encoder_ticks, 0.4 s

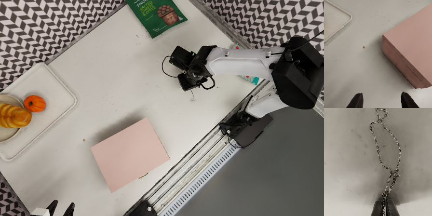R joints 15 93 48 -43 0 35, 252 -237 13, 3 0 -100, -34 -94 -1, 3. L joints 49 74 60 -87 51 105, 208 346 196, 50 -60 -62, -76 -64 0, 43. Camera 155 17 752, 13 -13 -98, -67 -74 1
2221,3108,2599,1561,2051,2446,3,2607,2896,2734,1057,2627,3242,43

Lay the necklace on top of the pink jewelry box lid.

2236,3048,2623,1465,2046,2435,0,2607,2896,2734,1057,2627,3242,44
